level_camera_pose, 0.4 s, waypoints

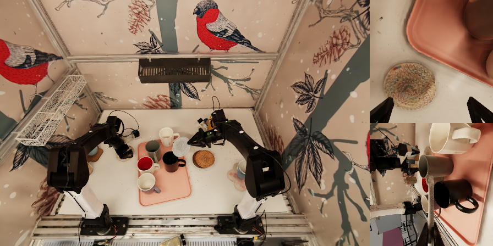R 16 683 447, -87 50 -1, 50 86 9, 5. L -336 806 479, 16 98 13, 61 1 -80, 92. Camera 877, -1 76 65, 100 1 0
R504671362413550499550586509005 L416702370516598513561501420092

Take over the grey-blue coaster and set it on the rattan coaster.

R524681363414552498552586503002 L418708379494600495548499412093
